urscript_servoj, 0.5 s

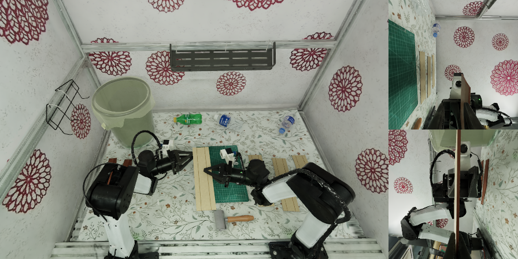R joints 32 101 27 73 -42 91, 269 3 175, 26 97 1, 1 1 -100, 2. L joints -14 111 37 73 57 -89, 352 67 160, 31 -95 0, 0 0 100, 23. Camera -104 68 878, 64 -3 -77, -7 -100 -2
servoj([0.5658, 1.7611, 0.4752, 1.2787, -0.7302, 1.5844]) # right
rq_move(250) # right
servoj([-0.2493, 1.9296, 0.6376, 1.2722, 0.9937, -1.5544]) # left
rq_move(192) # left

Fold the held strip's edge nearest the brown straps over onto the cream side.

servoj([0.5661, 1.7666, 0.4737, 1.2729, -0.7299, 1.5837]) # right
rq_move(255) # right
servoj([-0.2608, 1.9136, 0.6539, 1.2441, 0.9809, -1.5596]) # left
rq_move(191) # left
